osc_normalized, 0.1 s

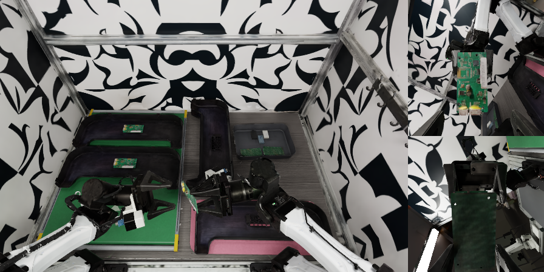R 139 -29 320, -18 98 -5, -44 -13 -89, 46. L 161 49 293, -6 -99 12, -46 -8 -89, 72. Camera -104 -43 911, 61 -1 -79, -1 -100 1

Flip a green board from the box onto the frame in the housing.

[-0.002, 0.001, 0.000, 0.000, -0.004, 0.002, 0.21, 0.002, -0.034, 0.002, 0.001, 0.005, -0.004, -0.60]
